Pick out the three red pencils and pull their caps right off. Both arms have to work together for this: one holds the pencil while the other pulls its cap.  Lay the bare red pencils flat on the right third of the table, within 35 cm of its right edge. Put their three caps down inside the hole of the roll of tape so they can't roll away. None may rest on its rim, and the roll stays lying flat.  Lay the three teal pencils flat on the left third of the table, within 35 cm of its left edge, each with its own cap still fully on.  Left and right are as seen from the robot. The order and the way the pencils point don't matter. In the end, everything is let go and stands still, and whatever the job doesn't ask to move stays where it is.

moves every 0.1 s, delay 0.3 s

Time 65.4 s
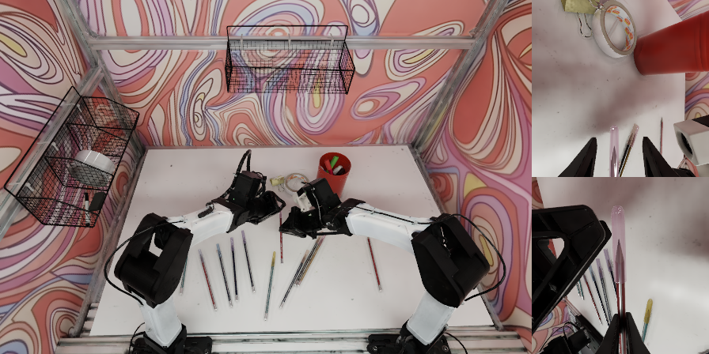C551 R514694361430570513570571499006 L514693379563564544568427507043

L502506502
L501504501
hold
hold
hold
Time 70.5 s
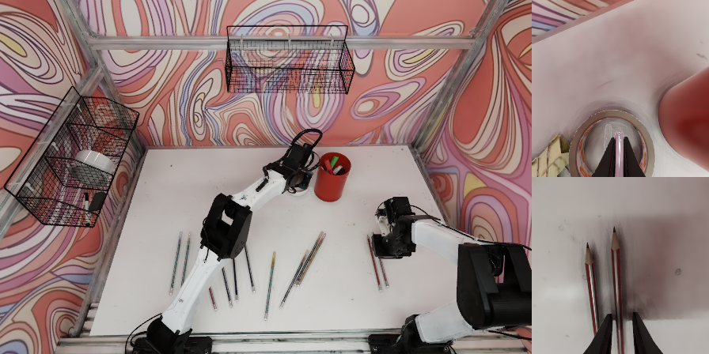C551 R593715350498599514600502501018 L535704421532574559590496456008

hold
hold
hold
R500491501 L499506500498500501492
R500482501 L499512499496500502492
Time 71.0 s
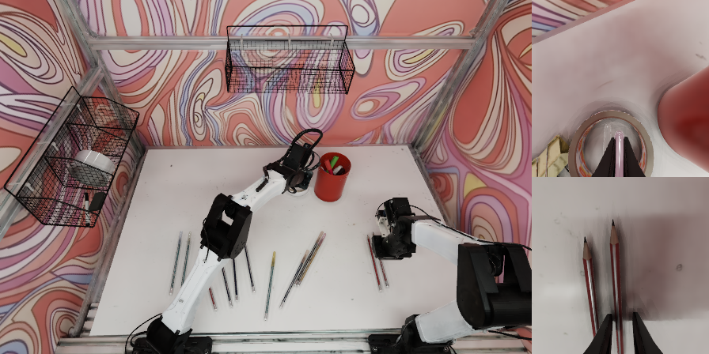C551 R593716349498599512600502501018 L536704421532574559590496456008

R493465502 L499518499496500502492
R486449506 L497524497495500502493
R468449507504501500500 L497524496496500502492
R452459502 L497521497497500501493
R448475496 L497518498
R455482496498505501500 L498517498
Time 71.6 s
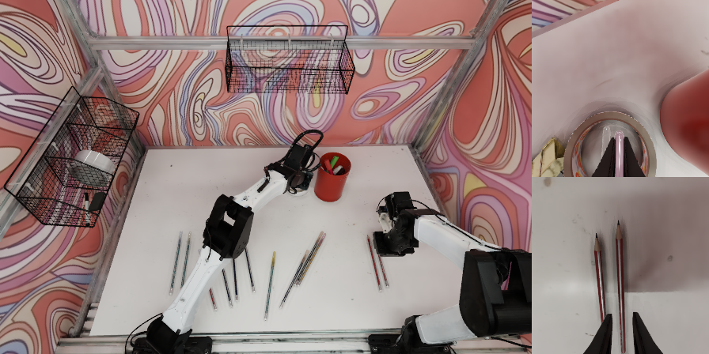C551 R591707350498599512600502502018 L536707421531576557590496456008

R467487499499507500526 L498515498
R474490502500507500526 L498514498
R482491503501506500515 L498512498
R486491504502505500500 L498511498
R491492505502504500500 L498510499
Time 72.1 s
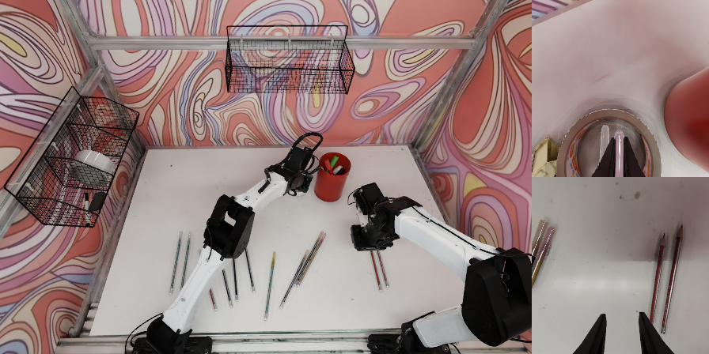C551 R573699349498599511600502505037 L536710421531576557590496456008

R494493505502503500500 L498510499
R496494506502502501500 L499509498498500500514
R496494506503502501500 L500507498499500500511
R496493506503501501500 L500495499501500499508
R496494505 L500483500502500498500
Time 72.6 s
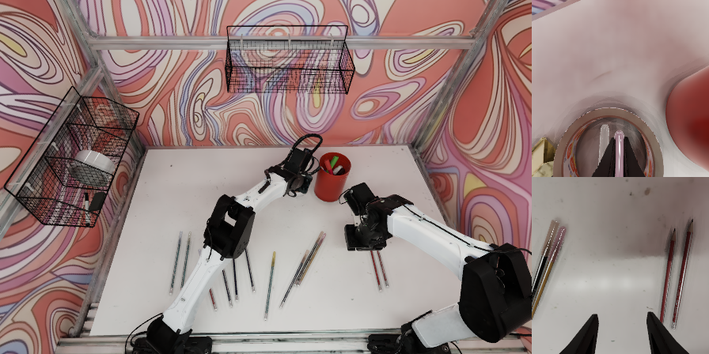C551 R569699348499599510600501502044 L535712421531577556590496456009

R497495504 L501460501506500496500
R498498502 L501440500509500495500
L498419491511500494500
L497398487514498492500
L491410466510496493500
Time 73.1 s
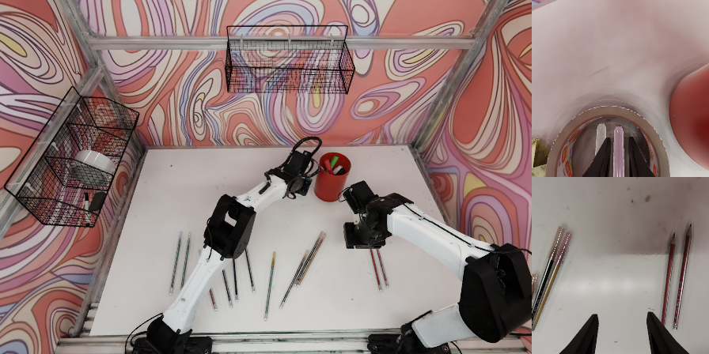C551 R569697350498599512600502501044 L535714420531577556590496456018

L487430449505493495500
L481461434498491499500
L479480431494490501500
L475488431492488501500
L472488430492487502500
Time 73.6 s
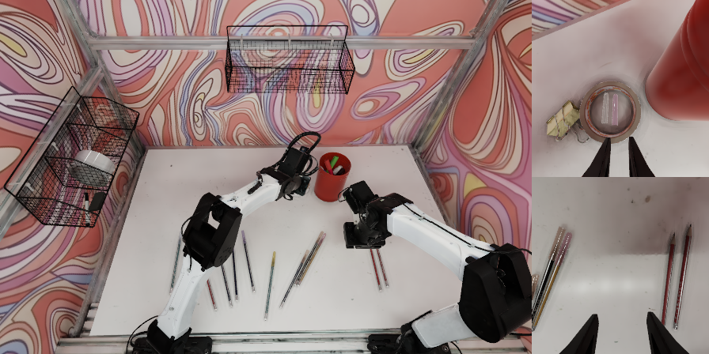C551 R569697350498599512600501501044 L531695406531575559590495458018

L470485430492487502500
L470484429492487502500
L469488428491487502500
L467492426490486503500
L467495425490486504500
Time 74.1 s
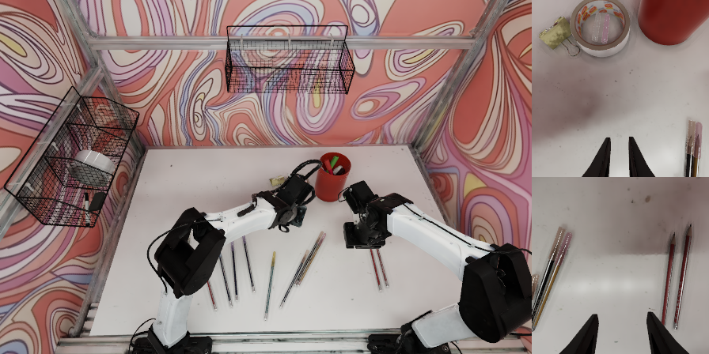C551 R568697350498599512600501501044 L523698376522584550594495467018

L466497425490486505500
L466500430490486505500
L466502436491486505500
L470510453493488504500
L475518466496490504500
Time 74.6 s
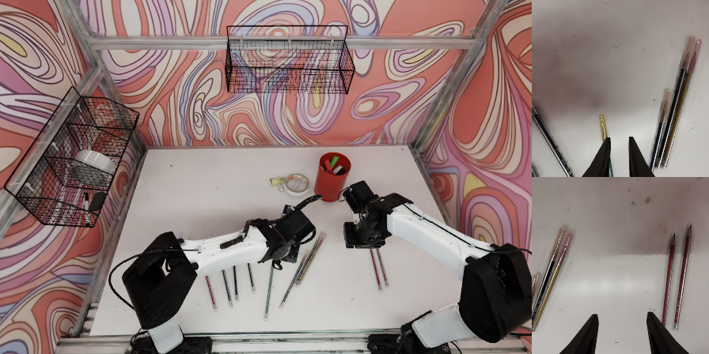C551 R568697350498599513600502501044 L514700345514591539597495477018

L482519482498492502500
L489515493500494501500
L497507500502495499500
L499505502502497499500
L497502501
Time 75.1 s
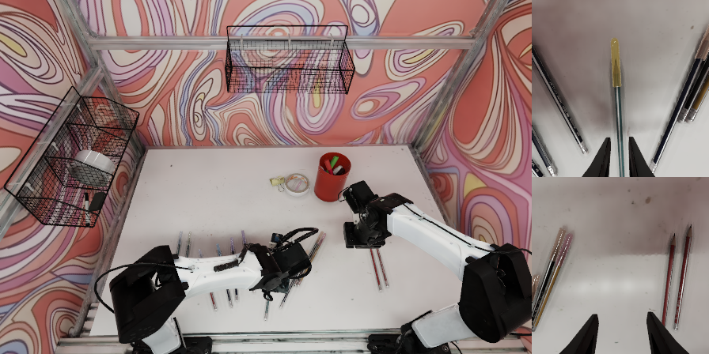C551 R568697350498599513600502501044 L506708328505595530599499486018

L496499501
L496497500
L495497500
L494497500
L494497500501499503500
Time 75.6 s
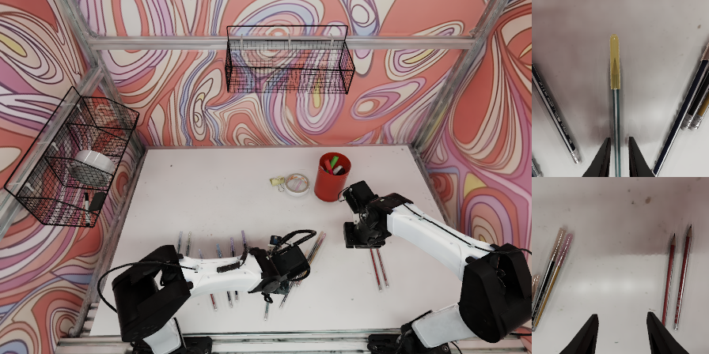C551 R568697350498599513600502501044 L506711328507595531599496489018

L494497500501499503500
L495497500
L496497500
L498497501
L500497501
L501497501
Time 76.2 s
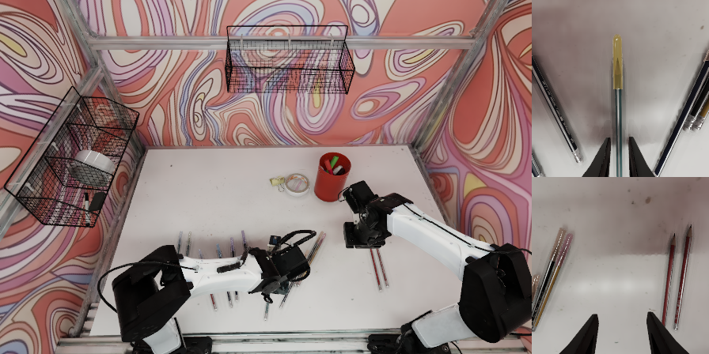C551 R568697350498599513600502501044 L506711328506595532599498490018

L502497501
L503497501
L503497501
L503497501
L503497501
L502497501
L502497501
L501498500
hold
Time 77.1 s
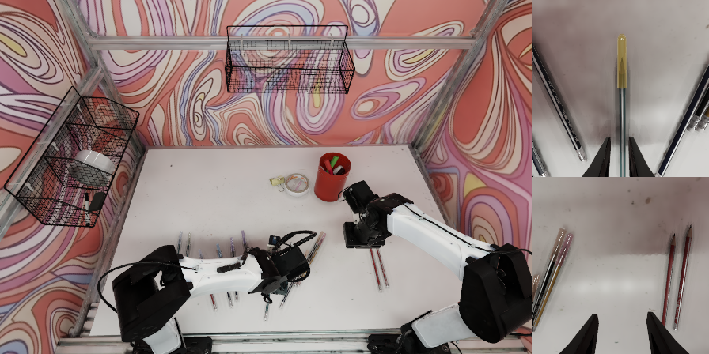C551 R568697350498599513600502501044 L505711328504595532599499490018

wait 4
L501506500
L501512500
L501516500
L500521499
L496524498
L494524497
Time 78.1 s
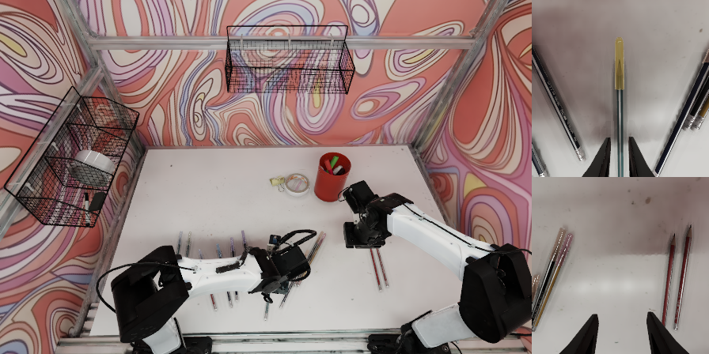C551 R568697350498599513600502501044 L506710328506594533599497490018

L494519497
L496515498
L496514498
L495514497
L494514497498500503500
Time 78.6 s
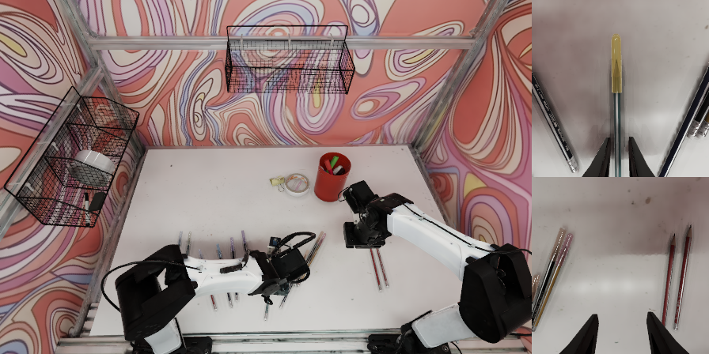C551 R568697350498599513600502501044 L506713328507594534599496490018

L494514497498500503500
L494512497498500503500
L497506498
L499502499
L499502500
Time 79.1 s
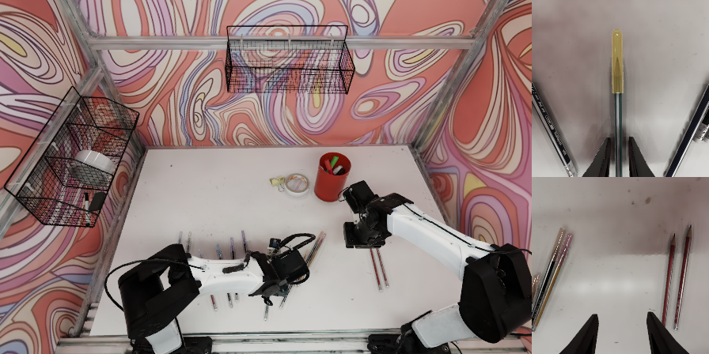C551 R568697350498599513600502501044 L505716328505594533599498490018

L499502500500500500482
L499501499500500500482
L499501499499500500495
L498501499
L498501499
